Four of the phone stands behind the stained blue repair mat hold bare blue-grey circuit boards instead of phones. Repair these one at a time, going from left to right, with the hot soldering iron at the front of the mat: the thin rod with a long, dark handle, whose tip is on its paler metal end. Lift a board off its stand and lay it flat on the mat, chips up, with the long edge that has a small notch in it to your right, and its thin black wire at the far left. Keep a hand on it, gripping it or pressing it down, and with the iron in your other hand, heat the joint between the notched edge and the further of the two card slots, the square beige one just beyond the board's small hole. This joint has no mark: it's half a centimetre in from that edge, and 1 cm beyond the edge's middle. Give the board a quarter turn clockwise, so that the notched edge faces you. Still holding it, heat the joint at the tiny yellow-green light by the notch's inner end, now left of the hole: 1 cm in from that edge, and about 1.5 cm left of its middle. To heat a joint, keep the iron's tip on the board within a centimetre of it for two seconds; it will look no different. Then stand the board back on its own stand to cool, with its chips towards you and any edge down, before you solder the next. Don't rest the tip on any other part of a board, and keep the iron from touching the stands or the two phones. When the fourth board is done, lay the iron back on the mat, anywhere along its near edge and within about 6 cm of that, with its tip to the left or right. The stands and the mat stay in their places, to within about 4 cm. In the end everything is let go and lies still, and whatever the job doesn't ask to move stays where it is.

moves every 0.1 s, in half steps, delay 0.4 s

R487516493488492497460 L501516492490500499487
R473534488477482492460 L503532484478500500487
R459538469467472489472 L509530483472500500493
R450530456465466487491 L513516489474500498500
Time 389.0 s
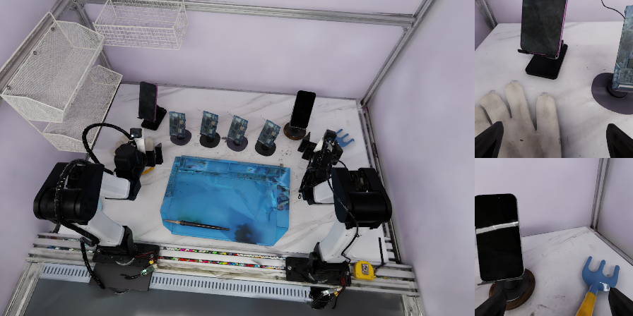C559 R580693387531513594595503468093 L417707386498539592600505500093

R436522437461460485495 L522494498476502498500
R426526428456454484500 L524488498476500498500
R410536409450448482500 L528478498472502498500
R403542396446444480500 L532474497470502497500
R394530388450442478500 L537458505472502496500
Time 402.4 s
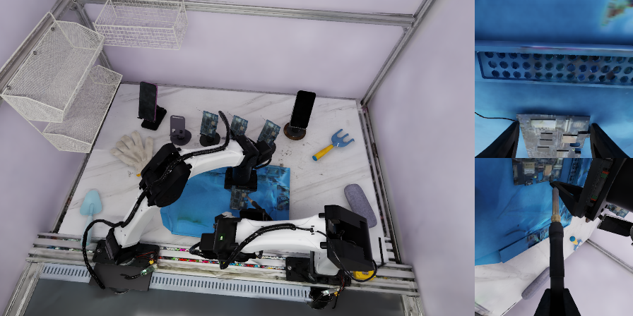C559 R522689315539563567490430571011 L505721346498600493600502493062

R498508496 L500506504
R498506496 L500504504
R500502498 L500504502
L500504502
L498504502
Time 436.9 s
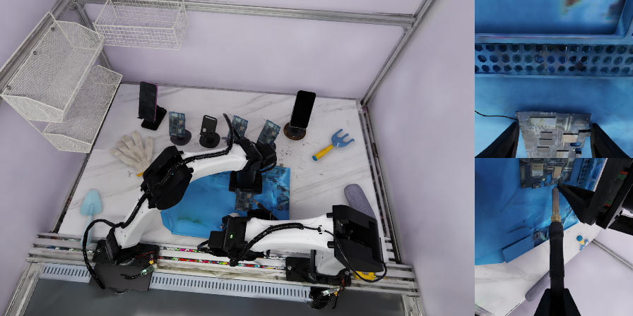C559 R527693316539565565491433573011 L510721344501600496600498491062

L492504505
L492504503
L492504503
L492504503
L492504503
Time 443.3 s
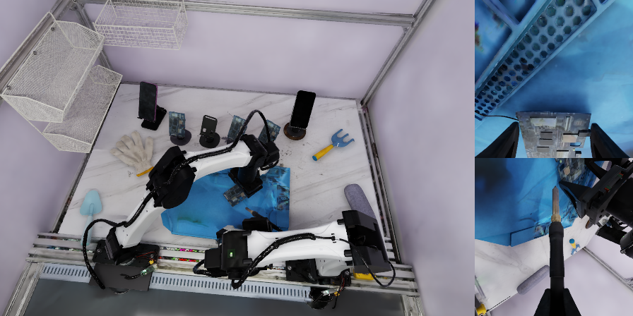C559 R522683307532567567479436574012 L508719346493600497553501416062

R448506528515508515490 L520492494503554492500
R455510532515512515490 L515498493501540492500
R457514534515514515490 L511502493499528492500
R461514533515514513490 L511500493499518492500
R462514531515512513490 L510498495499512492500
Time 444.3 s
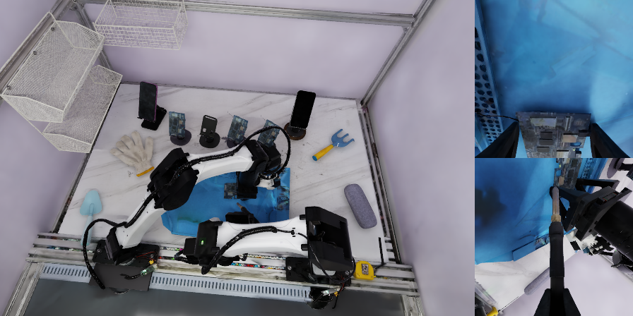C559 R513689312541566563487436575012 L509721346493600501503501400062

R475496516513500513490 L503504492498506496500
R475496516513500513490 L503504490498506496500
R477496516513500511490 L503504490498506496500
R477496516513498511490 L501504492498506498500
R479496516513498509490 L501504492498506498500
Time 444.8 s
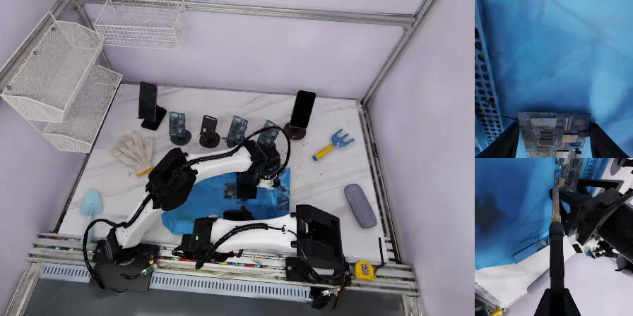C559 R512690313543566562489436576012 L509721346494600502503502400062

R485494515511498507490 L503504492498506498500
R491494511508498503490 L503504492498506498500
R495494508506498501490 L501504492498506498500
R498496504 L501504492498506498500
L501504492498506498500
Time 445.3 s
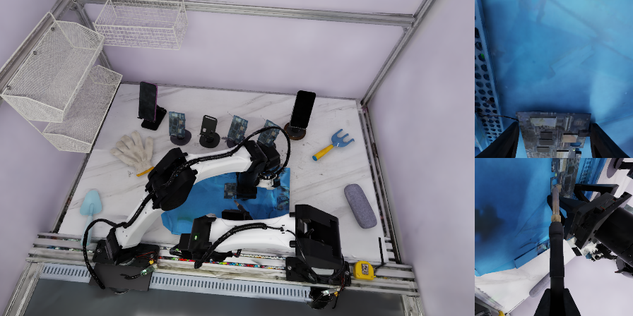C559 R510691314541565563492433574012 L509721346494600502503502400062

L501504492498506498500
L501504492498506498500
L501504492498506498500
R492508501498498504490 L502502496498502498500
R484514505501496508490 L500502502500500500500
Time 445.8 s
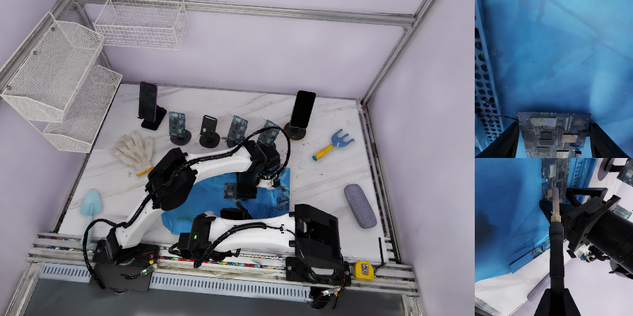C559 R509690315540564566493431572012 L509721346494600502503502400062

R487522509501496508490
R493526511
R505532512
R513534513498498494490
R517532511497498492490
R517528509497500492490
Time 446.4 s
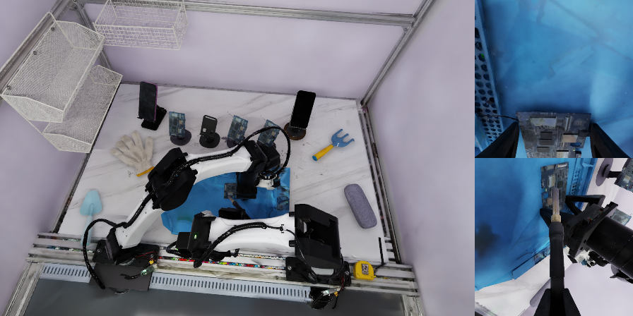C559 R507692316536565567496430571012 L509721346494600502503502400062

R514524505497498492490
R514522501497498490490
R514518501497498490490
R514514499497498490490
R514510499497498492490
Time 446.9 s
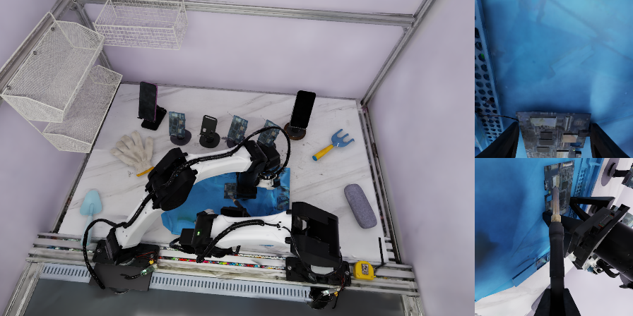C559 R509696318538565566496430571011 L509721346494600502503502400062

R514508499498498494490
R512508499498498494490
R512508499498498494490
R510506499498498494490
R510504497496498494490
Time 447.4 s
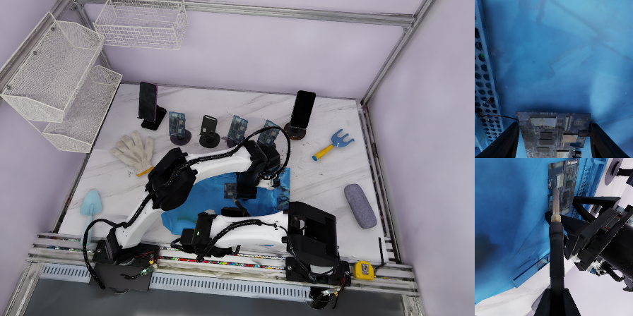C559 R509697318539565566495430572011 L509721346494600502503502400062

R506504496
R503502494496500498490
R503502494
R503502494
R503502494
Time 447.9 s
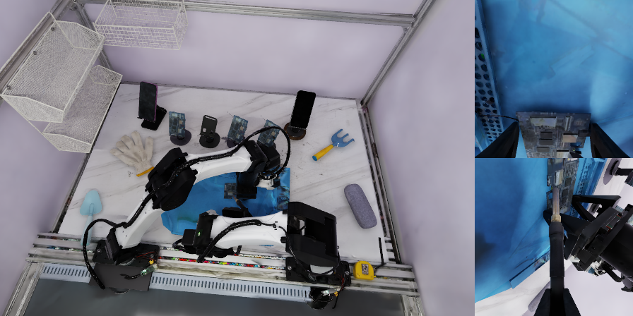C559 R510698319539563567492429570011 L509721346494600502503502400062

R503502494
R503502494
R503502494
R504502496
R504502496
R504502496
R504502496
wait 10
R500494496
R499488494
R501474490498498500490
R501458486498496500490
R506438477500488500490 L498500498
R508418475504478498490 L498498498500498502500
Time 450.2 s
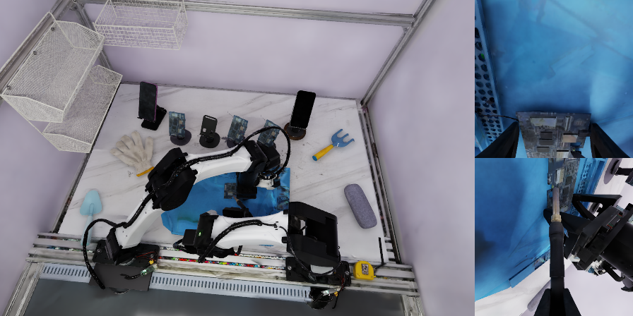C559 R511697319540563567492430571012 L509721346494600502503502400062

R518408478510470499490 L502492502502496498500
R531408483514468499490 L507486507504494496500
R556422493516468497490 L507472515507488489500
R574436500518468495490 L508460523513482483500
R587452513518474495490 L501440536518472472500
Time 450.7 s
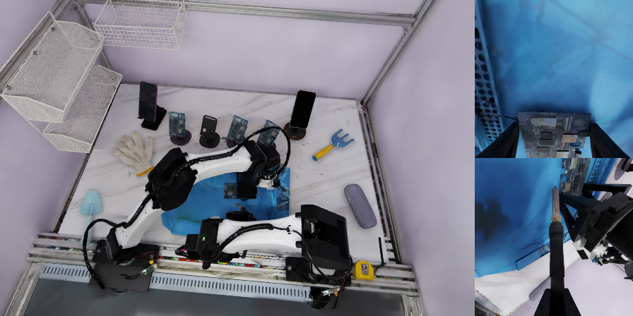C559 R514691312537568563487437576012 L509721346494600502503502400062

R590458521520480498490 L492422547523464466500
R579468528520486502490 L485396563528456455500
R565470529520488504490 L490372571534452445500
R541472529523492506490 L487354579539446435500
R524472528523494506490 L481346586542442428500
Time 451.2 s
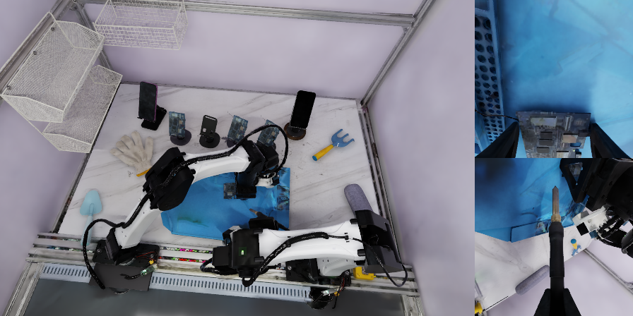C559 R531683307529569566476439575012 L506721348496600505512505401062

R508472527522494504490 L466350597544438426500
R498470528522494502490 L457356606546434426500
R494468527522494500490 L449364611546434428500
R492470527524494500490 L447366613546436430500
R492470527524494500490 L451374610545442434500
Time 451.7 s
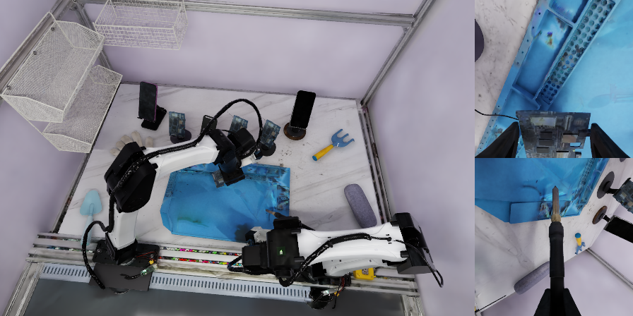C559 R542683308525571566477438575012 L495705360517595525547515413062

R492470527524494500490 L455378606545448438500
R492470527522494500490 L462388596542456446500
R494472523520494500490 L467396585538460451500
R494476519516496501490 L476402570535468459500
R495480514512496501490 L479408560531474463500
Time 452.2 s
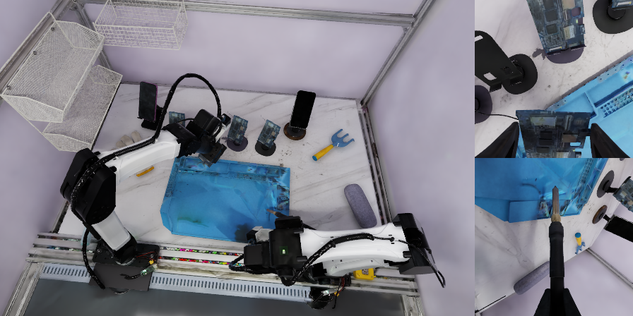C559 R542683308525570567477437574012 L480693380526581553582510444062

R499486510508498499490 L488416543528484472500
R499490506 L491424533524488476500
R500494502 L500430520522494480500
R502496500 L505434514521498482500
R504498498 L507436509519500484500
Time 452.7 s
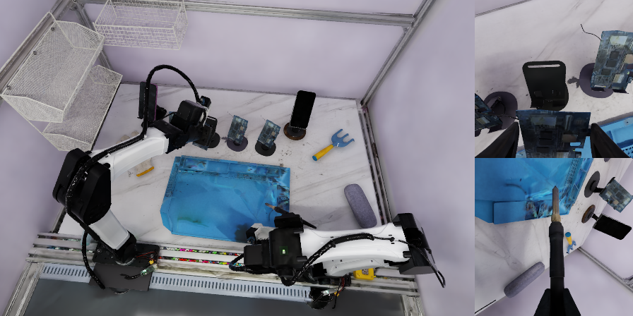C559 R541680311523565572475432569012 L472688392524571566593502464062

R504500498 L507436509519500484500
R506500498 L507436509519500484500
R506500499 L507436509519500484500
R506500499 L507440507517500487500
R506500498 L508452505513502489500
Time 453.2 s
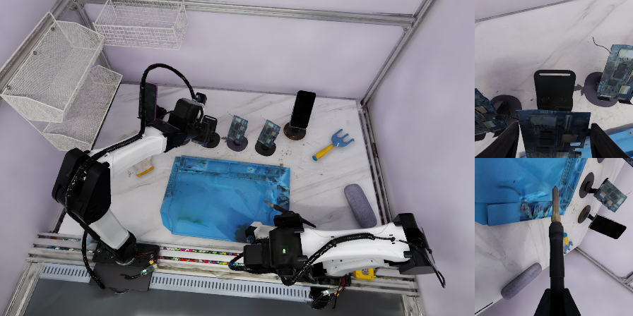C559 R541680311522564573476431568012 L471687393523570568594501466062

R506500498 L506474501507502493500
R506500498 L504494500
R506500499 L502504500
R506500499 L502506498
R506500499 L500506498
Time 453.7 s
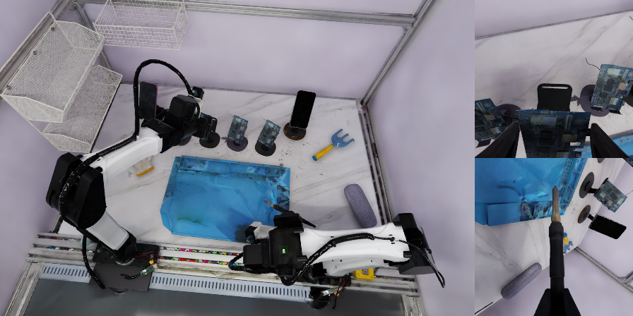C559 R541680311522564573476431568012 L471679395527562574594498467062

R506500498 L500506498
R506500498 L500506498
R506500499 L500504500
R506500499 L500504500
R506500499 L500504500
R506500498 L500504500
R506500499 L500504500
R506500499
R506500499 L500504500
R504498500 L500504500
R506498499 L500504500
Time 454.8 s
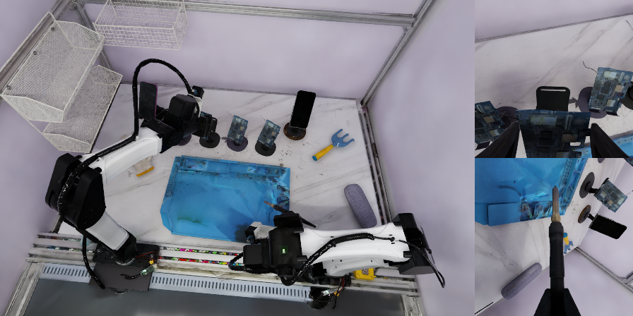C559 R541680311522564573476431568011 L472679395528562574594498467062

R506498499
R504498500 L505502508502502500500
R506498499 L509500515504502500500
R506498499 L514504529506504498500
R506498499 L518504543508504497500
R506498501 L521504556510504497500
R506498501 L523500564512502495500
R506498499 L523500564514502495500
R504498500 L521506558514502495500
R506498499 L518510547512502497500
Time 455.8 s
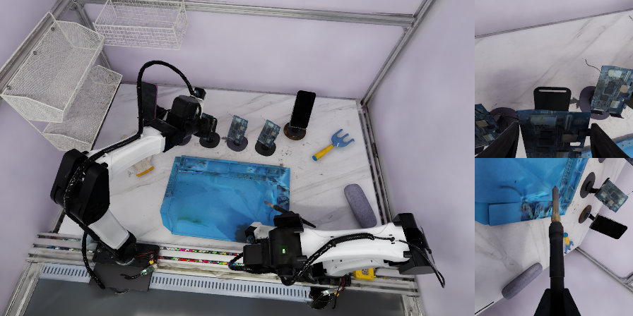C559 R541680311522565573476431568011 L473684398528563572594498466062

R506498501 L513510537510502497500
R506498501 L510506527510502497500
R506498499 L508502519510502497500
R504498500 L505504512508502499500
R504498500 L502512504
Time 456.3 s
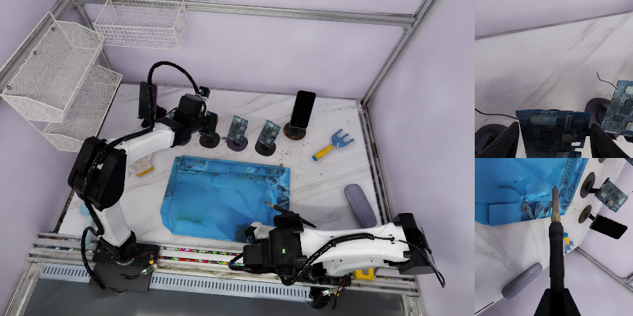C559 R541680311522565573476431568011 L475691406528563573594497466062

R506498501 L500518500
R506498499 L500518500500502502500
R504498500 L502510502
R506498499 L502506504
R506498501 L502506504
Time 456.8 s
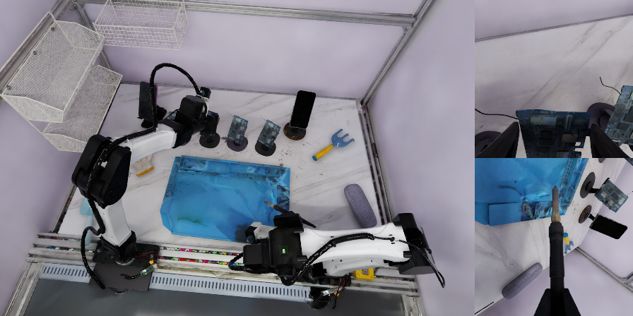C559 R541680311522565573476431568011 L476693407529561574594497466062

R506498499 L502506504
R504498500 L502506504
R506498499 L502506504
R506498501 L500504502
R506498501
R506498499
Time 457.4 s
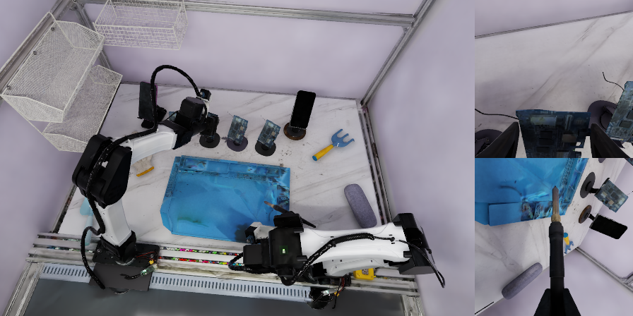C559 R541680311522565573476431568011 L476693407529561574594497466062

R504498500
R506498499
R506498501
R506498499
R506498499
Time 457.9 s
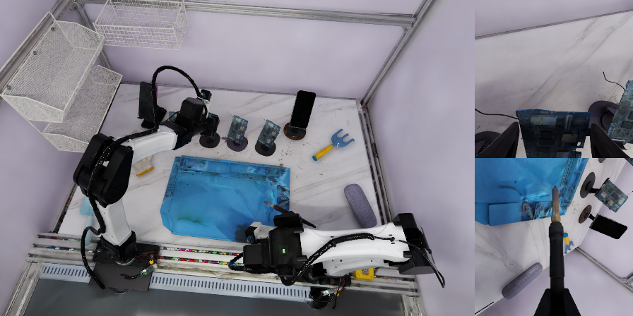C559 R541680311522565573476431568011 L476694407529560574594498465062

R504498500
R506498501
R506498501
R504498500
R504498500
R504498500
R506498499
R506498499
R506498499
R506498501
R506498501
R506498499 L500500500500500500518
R504498500 L500500500500500500518
R504498500 L500500500500500500511
R506498501
R506498499
R504498500
R504498500 L498500494498500502500
R506498501 L495500488
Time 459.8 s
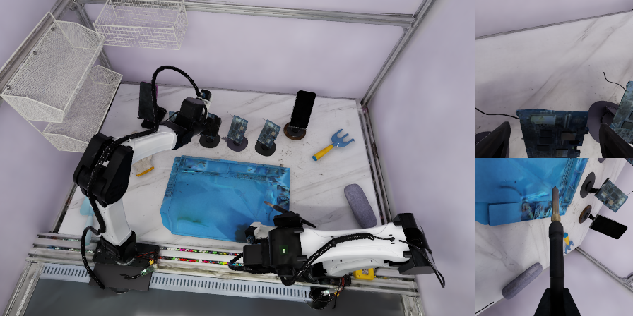C559 R541680311522565573476431568011 L476694407529560574594498465079

R506498499 L488500475492498505500
R504498500 L483498463491498507500
R504498500 L492488454487498507500
R506498501 L504478451487498507500
R506498499 L524470454487500509500
R504498500 L544464456485502509500
R506498499 L561456467487504507500
R506498501 L564460475487502507500
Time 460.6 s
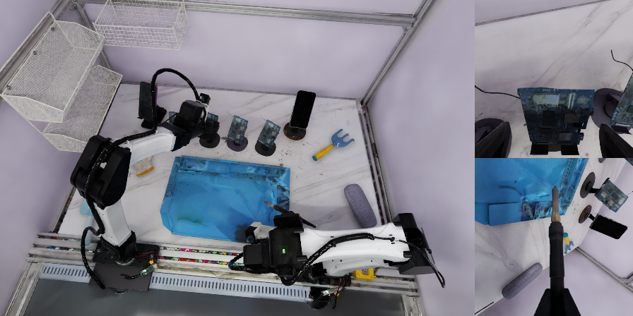C559 R541680311522565573476431568011 L473697402526567570594499466079

R506498499 L565478484487502507500
R506498499 L567498490487502509500
R504498500 L556506495489502509500
R506498501 L548500498495500506500
R506498501 L526494498
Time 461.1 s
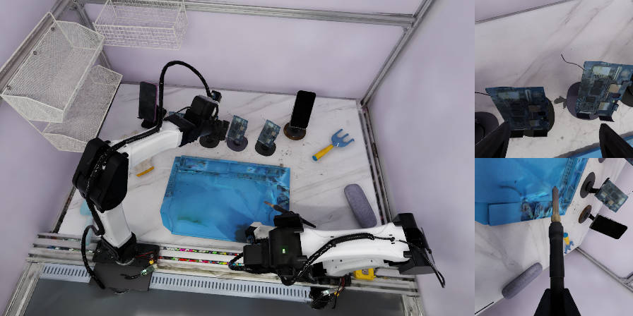C559 R541680311522565573476431568011 L486688398528571565592499461079

R504498500 L512494499
R504498500 L504496498
R504498500 L504496498
R506498499 L506496498
R506498499 L506494499
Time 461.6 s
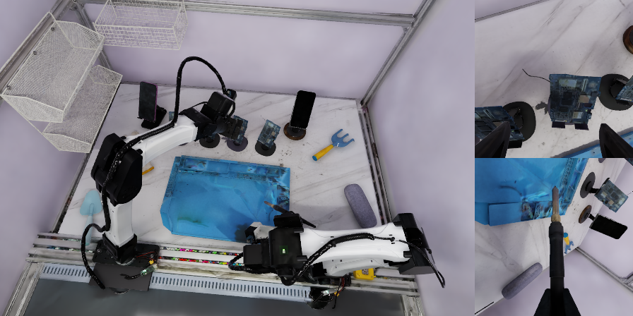C559 R541680311522565573476431568011 L494689398528574561591500458079

R506498499 L506496498
R506498501 L504498498
R506498501
R506498499
R504498500
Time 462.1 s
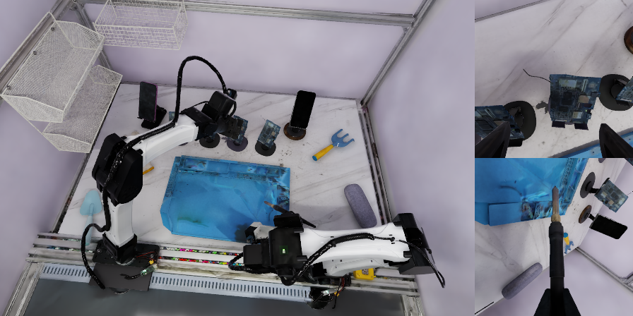C559 R541680311522565573476431568011 L495688398527574562591501460079

R504498500
R506498499
R506498499
R506498499
R506498501
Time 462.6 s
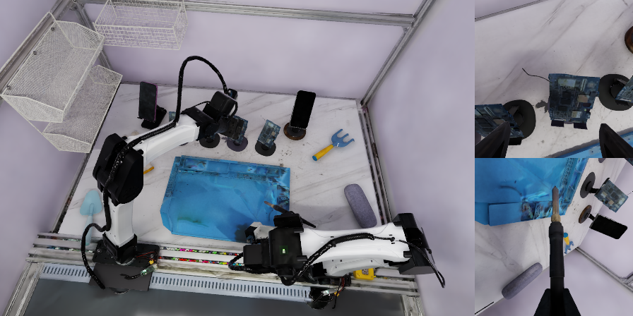C559 R541680311522565573476431568011 L495688398526575561592501460079

R506498501
R506498499
R504498500
R504498500
R506498499
R506498499
R506498499
R506498501
R506498501
R506498499 L510502505500504496500
R504498500 L519504508501506492500
R506498499 L525512514499508492500
R506498501 L530516518499508490500
R506498499 L530518524499508492500
R504498500 L530520524501508492500
R504498500 L528520524501506494500
R506498499 L524522524501506494500
R506498499 L520516522502504496500
R506498499 L514508519
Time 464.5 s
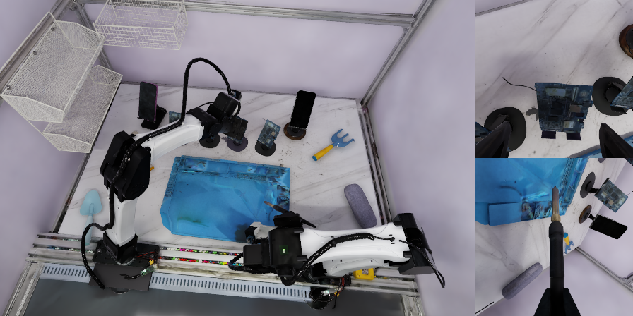C559 R541680311522565573476431568011 L500693400531575559590497457079

R506498501 L509500513
R506498501 L507496509
R506498499 L505496508
R504498500 L504498506
R504498500 L502498506
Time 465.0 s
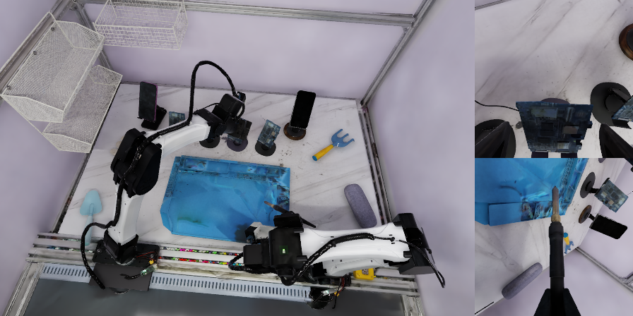C559 R541680311522565573476431568011 L503698403532575558590496456079

R506498501 L501498506
R506498499 L501498506
R504498500 L502498506
R504498500 L500498504
R506498499
R506498499
R506498499
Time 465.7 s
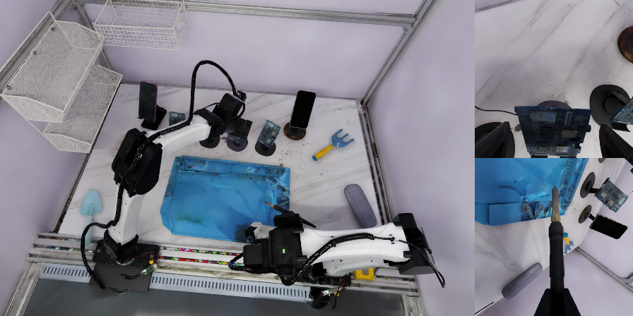C559 R541680311522565573476431568011 L504697403533574559590496456079

R506498501 L496500502
R506498501 L496502502
R506498499
R504498500
R504498500
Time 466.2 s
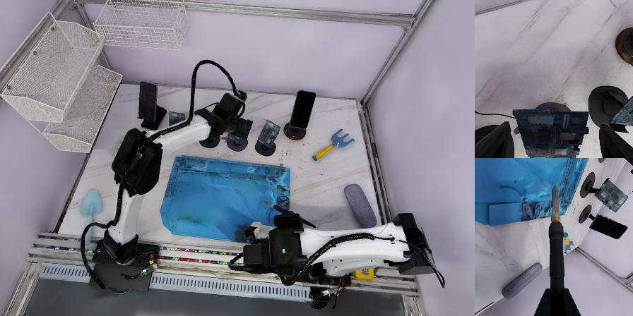C559 R541680311522565573476431568011 L504697404534574559589495455079

R506498499
R506498499
R506498499
R506498501
R506498501
R506498499
R504498500
R504498500
R506498499
R506498499
R506498499 L500500498500500500478
R506498501 L500500498500500500478
R506498501 L500500498500500500488
R506498499
R504498500
R506498499 L500500498498500500495
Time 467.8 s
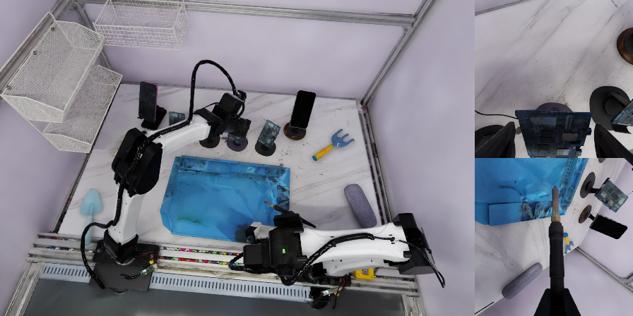C559 R541680311522565573476431568011 L504697404534574559589495455062

R506498501 L498500496498500502505
R506498499 L496502496496500502500
R506498499 L496498496494500504500
R504498500 L496496494492500505500
R506498499 L496490498492500505500
R506498499 L496486500492500505500
R506498499 L497476506494500504500
R506498501 L497470508494500504500
R506498501 L495458506496500502500
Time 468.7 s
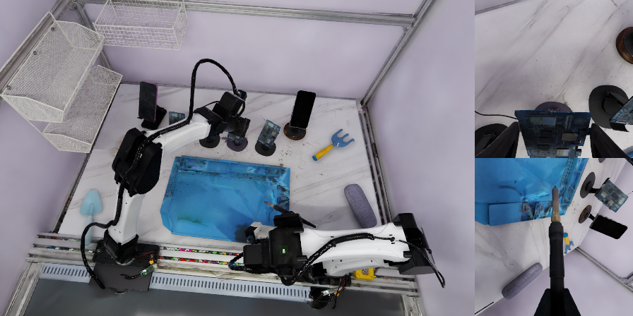C559 R541680311522565573476431568011 L504696404533575558589496455062

R506498499 L490452501498498502500
R504498500 L478454482494496502500
R504498500 L469454464492492503500
R506498499 L465456437486488503500
R506498499 L461444415484482501500
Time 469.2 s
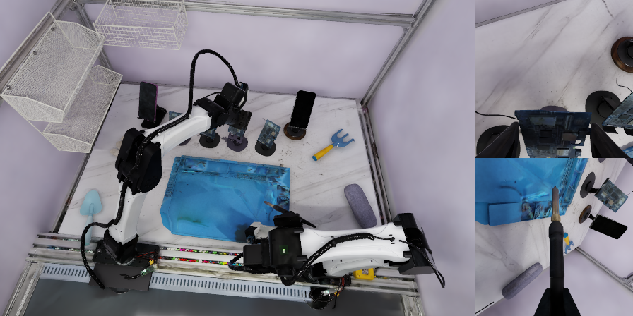C559 R541680311522565573476431568011 L504688406533575558589496455062

R506498499 L465458389476478502500
R506498501 L471484368468474505500
R506498501 L485526351457472510500
R506498499 L493556346449470514500
R500504500500504502490 L501574347443470517500
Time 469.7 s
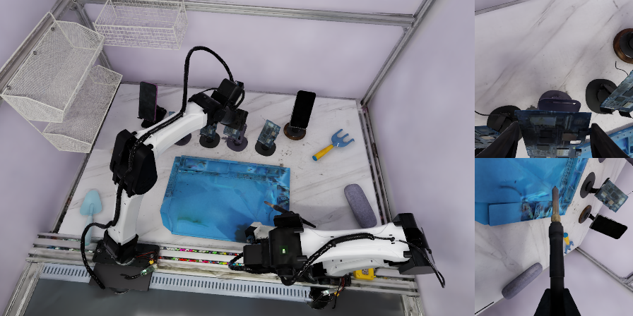C559 R541680311522565573476431568011 L499683398527581552592494461062

R494508499501508506490 L508584351441468517500
R486514499499512508490 L514598358441470519500
R480520500499514508490 L520606362441472519500
R472526498497518508490 L520598376449476518500
R464532499497520512490 L519584390455480516500
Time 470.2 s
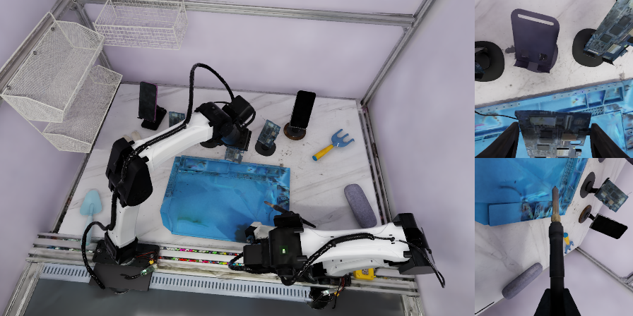C559 R541680311522565573477431568011 L502690371518593532596490476062

R454536500497522512490 L513572411465484515500
R446540503497520512490 L506568425469488515500
R440544507497518514490 L497558444477490514500
R437548509498514518490 L492550454483494513500
R435550512498512520490 L485540469487496511500
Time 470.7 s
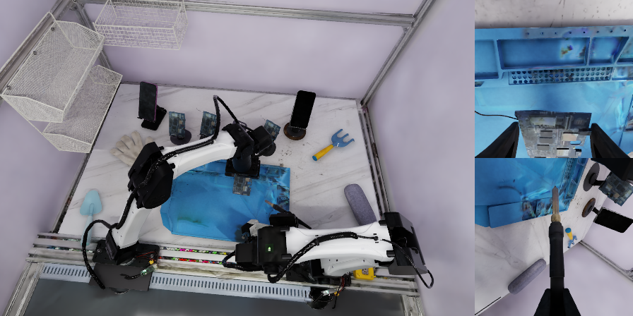C559 R539682311532563571481431570011 L509709351507600505599493489062

R429552514498508524490 L484536475491498511500
R429552516498506528490 L482532481491498511500
R433552518500504528490 L483528485493498511500
R439548515500502528490 L483524487493498511500
R441544513500502526490 L483520487493498511500
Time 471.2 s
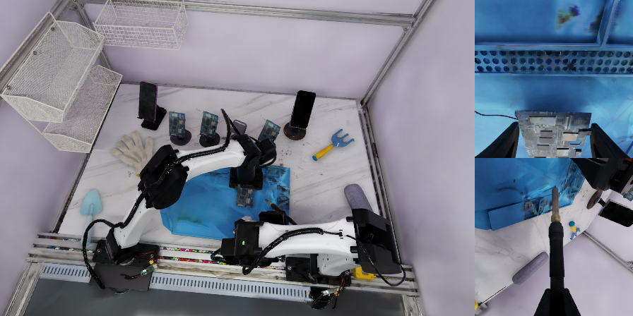C559 R535686313544560567481434572011 L511718346504600497600495492062

R445540513500502526490 L483516487493498511500
R449536510500500526490 L485512487495498508500
R451536508500500526490 L485510487495498508500
R452534506500498526490 L485510487495498508500
R452534506502498526490 L485510487495498508500
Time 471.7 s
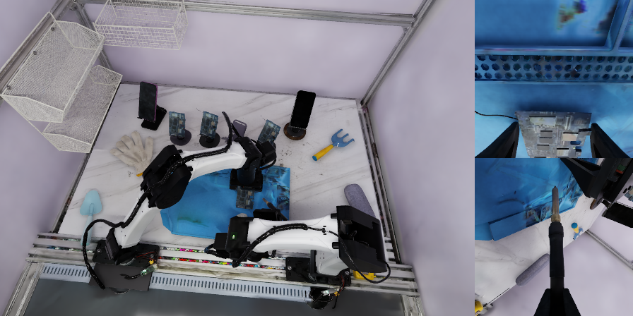C559 R533689315547560565483434573011 L511720346503600496600496492062

R452534506502500526490 L485510487495498508500
R452534506502500526490 L485510487495498508500
R454530506502500526490 L485510487495498508500
R458526506502500526490 L485508489495500508500
R464522505502500524490 L487506491497500506500
